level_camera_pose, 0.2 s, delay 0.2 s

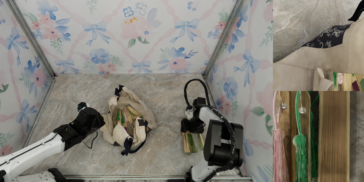R 293 850 400, -8 99 8, 100 8 -2, 62. L -184 732 414, 23 65 72, 79 -56 25, 2. Camera 876, 0 77 63, 100 0 0
R573712350492599508600508498062 L454683353523565572579444525002

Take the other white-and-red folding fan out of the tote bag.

R562683356493595530600506504062 L454683353523565572579444525000
